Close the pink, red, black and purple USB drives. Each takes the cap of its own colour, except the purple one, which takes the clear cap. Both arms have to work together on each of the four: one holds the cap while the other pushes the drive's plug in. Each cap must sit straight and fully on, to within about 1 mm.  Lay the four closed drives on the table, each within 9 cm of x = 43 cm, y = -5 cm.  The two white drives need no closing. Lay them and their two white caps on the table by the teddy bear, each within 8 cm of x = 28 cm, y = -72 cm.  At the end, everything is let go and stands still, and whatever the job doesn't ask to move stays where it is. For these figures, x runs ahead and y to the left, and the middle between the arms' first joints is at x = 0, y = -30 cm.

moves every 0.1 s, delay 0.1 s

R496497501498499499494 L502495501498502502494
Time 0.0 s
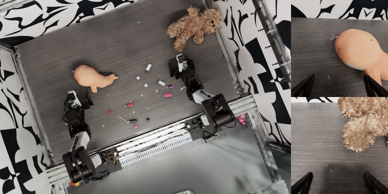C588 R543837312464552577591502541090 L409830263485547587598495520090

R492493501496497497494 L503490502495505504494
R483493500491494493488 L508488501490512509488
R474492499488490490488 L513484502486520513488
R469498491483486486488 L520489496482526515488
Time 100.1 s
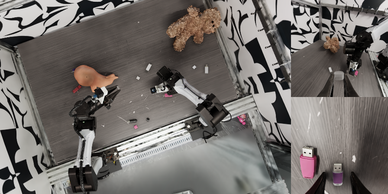C588 R535844276500600498470502595040 L468783266580512559560487421016

R501501498500500500488
R501501498500500500488
R501501499500500500488
R501501499500500500488
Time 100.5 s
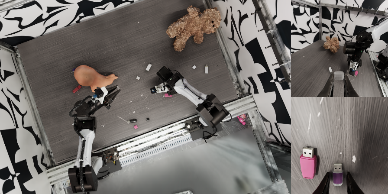C588 R535844276500600498470502595025 L468783266580512559560487421016

R501501499500500500488
R501501500500500500490
R501501500500500500491
R501501500500500500494
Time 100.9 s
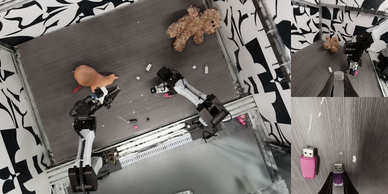C588 R535844276500600498470502595016 L468783266580512559560487421016

R501501500500500500494
R501490500500500500504 L508497494502507501500
R501479500 L516493487505513501500
R493472503500504504500 L533489478510522502500
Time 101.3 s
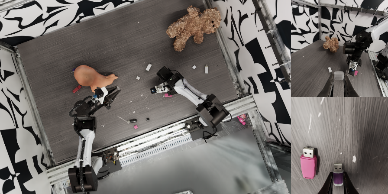C588 R535844276500600497470503595016 L468783265581512557558487420016

R483466509502507509500 L546486473514529503500
R465468517504513520500 L552489480513526502500
R453473519503518528500 L548494491511519502500
R445476522502520534500 L529497499508510501500
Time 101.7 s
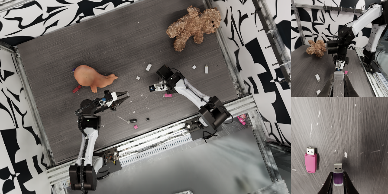C588 R531839278493600499476499597016 L481781259593509537537495407016

R439476525502521538500 L514496503506504501500
R437472526501521541500 L504493505505501500500
R438469526500520542500 L502493505504500500500
R438461524499517544500 L502494505503500500500
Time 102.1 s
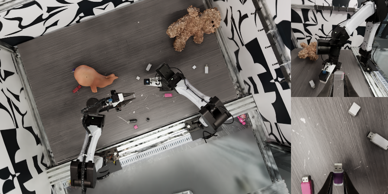C588 R517837282465594502497496600016 L486782258595508531531498405016

R439454524498514546500 L502495505
R442447520497511548500 L502495505
R445440517496508549500 L502495505
R451433510495503549500 L502495505
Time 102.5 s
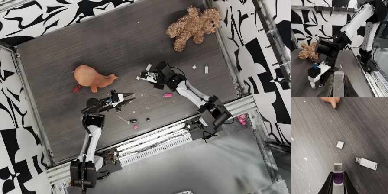C588 R503832285435576505513505599016 L486782258595508531531499405016

R455426504495499549500 L502495505
R464421495495494548500 L502495505
R472418487495490547500 L502497504
R482418476495485544500 L501500503
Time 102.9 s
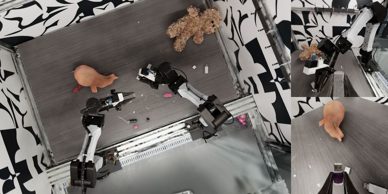C588 R492821284411546501512521597016 L486780259595507531531500405016

R490418468497481542500 L501501502
R500422457499477538500
R507427449501474534500
R506437449503475527500
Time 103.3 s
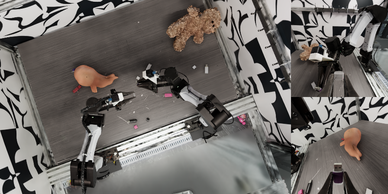C588 R490806274402513485490534594016 L486780259595507531531500405016

R502446453506478522500
R500459466507484516500
R501471481506491511500
R503481493505496507500
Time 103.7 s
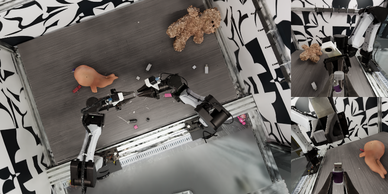C588 R490795262406496466467531589016 L487780259595507531531500405016

R502486497504498505500
R501488498504499504500
R501488499504499504500
R501488499504499504500
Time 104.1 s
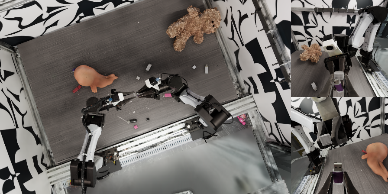C588 R491794261407494464464530588016 L487780259595507531531501405016

R501488499504499504500
R501488499505499504500
R501488499505500505500
R501488499505500505500
R501488499504500504500
R501488500504499504500
R501488500504499504500
R501488500504500504500
R500488500505500504500
R500488500505500504500
R500488500505500504500
R501488500504500504500
R501488500504500504500
R501488500504499504500
R501488500505499504500
R500488500505500504500
R500488500505500504500
R500488500504500504500
R497486499504500504500
R494485497504500504500
R492483496504500504500
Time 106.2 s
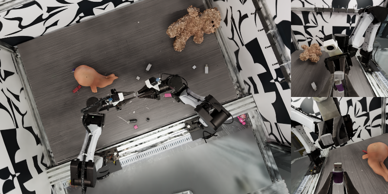C588 R491794260407494464464531588016 L487781259595508531531500405016

R490481497504500505500
R492478501505502505500
R494475504506502506500
R496472505506502506500
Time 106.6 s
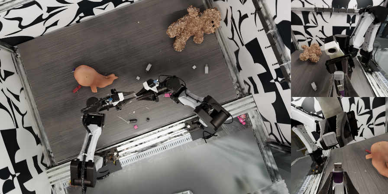C588 R489794258408495462462532587016 L487781259595508531531500405016

R497469505506502506500
R498467505506502506500
R498467504506502506500
R498472504506502505500
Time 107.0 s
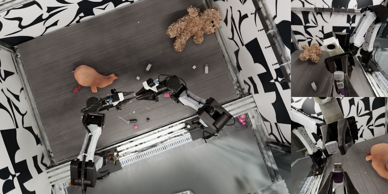C588 R489791258408495462462532587016 L487781259595508531531500405016

R498477504505502505500
R498480505505502505500
R498480505506502506500
R498480504506502506500
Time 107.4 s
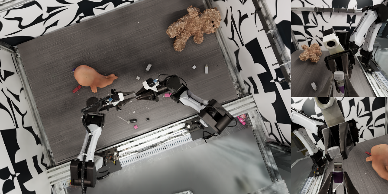C588 R489789258408495462462532587016 L487781259595508531531500405016

R498480505506502506500
R498480505506502506500
R498480504506502506500
R498480504506502506500
R498480504506502506500
R498480504506502506500
R498480504506502506500
R498481504506502506500
R499486502504501504500
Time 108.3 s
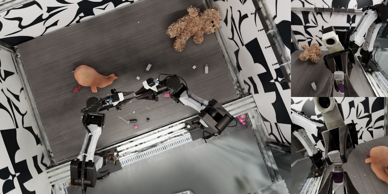C588 R488787259407494463463530588016 L487780259595507531531501405016

R500491501503501503500
R500492501503500503500 L499502499
R500492501503500503500 L499502499
R500492501503500503500 L500502499
R500492501503500503500 L499502500
R500492501503500503500 L499502500
R500492500503500503500 L500502500
R500493500502500502500 L500503500
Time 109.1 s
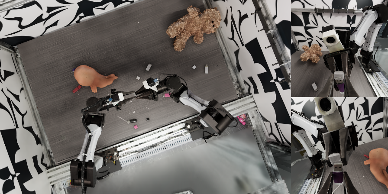C588 R488786259407493463463529588016 L487780259595507531531502405016

R501494500 L499504499
R501495500 L499504499
R501495500 L499504499
R500494499 L499504499
R500494499 L499504499
R500494498 L499504499
R499493498 L499504499
R499493497502499502500 L499504500
R499492497502499502500 L500504500
R499492497502499502500 L500504499
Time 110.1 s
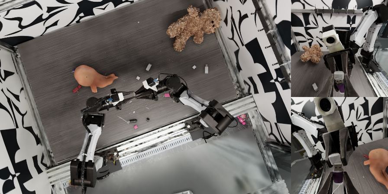C588 R488786259407493463463528588016 L487780260595507531531502405016

R499492497502499502500 L500504499
R499492497502499502500 L500504499
R499492497502499502500 L500504499
R499492497502499503500 L499504499
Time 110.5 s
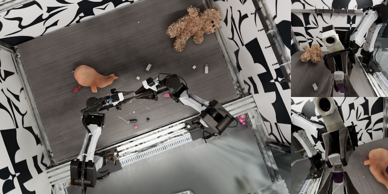C588 R488786259407494463463529588016 L487780260595507531531502405016

R500492497502499503500 L499504499
R500492497502499503500 L500504499
R500492497502499503500 L500504499
R500494497 L500503499
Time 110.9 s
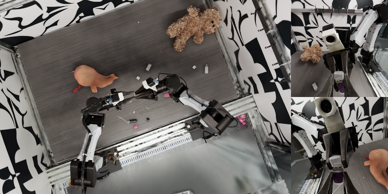C588 R488785259407493463462528588016 L487780260595507531531502405016

R500494497 L499503499
R500494497 L499503499
R500494498 L499503499
R500494498 L500503499
R500495498 L500503499
R500495498 L500503499
R500495498502499502500 L500503499
R500495498502499502500 L500503499
R500495498502499502500 L500503499
R500495498502499502500 L500503499
R500495498502499502500 L500503499
R500495498 L500503499
R500495498 L500503499
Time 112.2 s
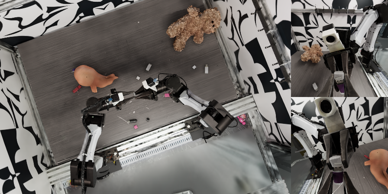C588 R488785259408493463462529588016 L487780260595507532532502405016

R500495498 L500503500
R500495499 L500503500
R500495499 L500502500
R501496498 L500502500
R502496496502501502500 L500502500
R503496495502501502500 L500502500
R504497494502501502500 L500502500
R504497495503501502500 L500503501
R504497496505501502500 L500504501
R503497497506501501500 L500504502
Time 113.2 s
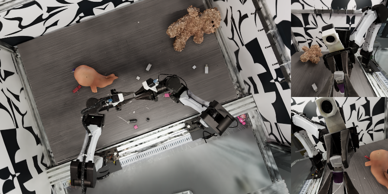C588 R488785258408493462462527588016 L487779259595507531531503405016

R503496497506501501500 L500504502
R502495500512501502500 L499504502
R502493503517501503500 L499504503
R501491506522500504500 L499504503
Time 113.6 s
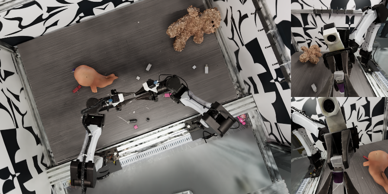C588 R488785258407495463463522590016 L487779258595507530530502405016

R500489508524500505500 L500504503
R500483508522500505500 L500504503
R501477508519500505500 L500504502
R501471507517500506500 L501505502
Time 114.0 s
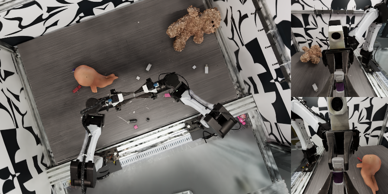C588 R487784259408500461461505592016 L486779259595506531531504405016

R501467508517501506500 L501506501497500500500
R501464509517501507500 L501509502495500501500
R501460509517501508500 L502512501494501501500
R502463507515501508500 L503515501492501501500
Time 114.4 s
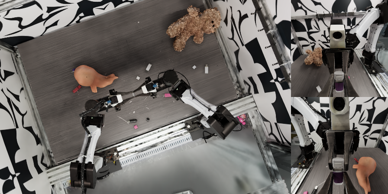C588 R486781261408504460460495592016 L486776259594504534533509406016

R502466505512501508500 L504518500491502501500
R503469504510501509500 L505520499490503501500
R503469504509502509500 L505521499489503501500
R503469504509502509500 L505521499489503501500
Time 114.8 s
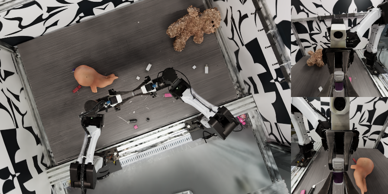C588 R486779261409505460460492591016 L485775260594503535534511407016

R503469504509502509500 L505521499489503501500
R503469504509502509500 L505521499489503501500
R503470504509502509500 L505521499489503501500
R503468505510501509500 L505521499489503501500
R503465506511501510500 L505521499489503501500
R502463506512501510500 L505521499489503501500
R502462506512501511500 L505521498489503501500
